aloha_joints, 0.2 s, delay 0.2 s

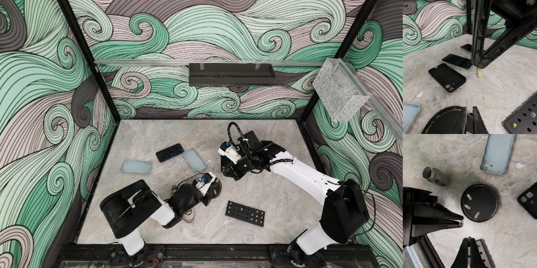R joints 32 92 70 -44 -26 -4, 276 -43 165, 10 57 -81, 69 -63 -36, 4. L joints -49 97 19 65 0 0, 257 2 115, 63 -74 -22, -76 -65 -1, 10. Camera -135 62 908, 64 0 -77, 0 -100 0
[-0.855, 1.700, 0.325, 1.142, -0.001, 0.006, 0.10, 0.562, 1.600, 1.227, -0.761, -0.454, -0.069, 0.04]

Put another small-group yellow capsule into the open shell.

[-0.855, 1.700, 0.325, 1.142, -0.001, 0.006, 0.08, 0.559, 1.663, 1.268, -0.763, -0.568, -0.170, 0.02]
